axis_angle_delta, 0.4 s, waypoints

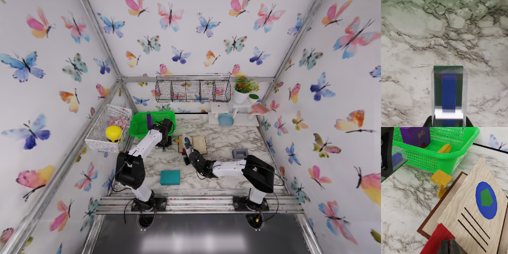R 288 87 139, 78 49 -38, 54 -84 1, 0. L 336 240 142, 25 15 -96, 12 -98 -12, 24. Camera -124 59 888, 64 0 -77, 0 -100 0

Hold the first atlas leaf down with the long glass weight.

right position: -0.2 2.4 -1.4; rotation: 0.85 -0.50 -0.12 3.0
left position: 2.2 -3.5 2.4; rotation: 0.80 0.46 -0.40 6.2; gripper: 0.0
